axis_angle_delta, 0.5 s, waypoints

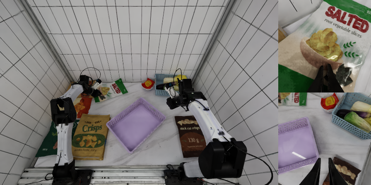R 376 -257 195, 49 24 -84, 43 -90 -1, 21. L 594 288 25, 43 -34 -84, -57 -82 5, 6. Camera -54 -65 801, 65 0 -76, 0 -100 0

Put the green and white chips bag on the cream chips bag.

right position: 0.0 0.0 0.0; gripper: 2.1
left position: 1.3 -0.1 3.7; rotation: -0.07 -1.00 0.02 5.1; gripper: 0.4
